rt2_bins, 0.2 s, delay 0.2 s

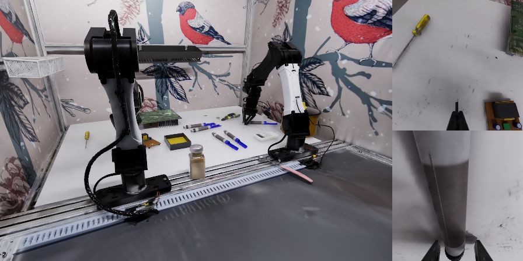R 377 -350 17, 8 19 -98, -89 47 2, 39. L 333 300 95, 75 17 -64, 30 -95 9, 3. Camera -511 336 390, 85 -37 -37, -40 -92 0

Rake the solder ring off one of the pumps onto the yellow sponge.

0 127 128 143 128 128 129 147 128 128 128 128 128 128 255
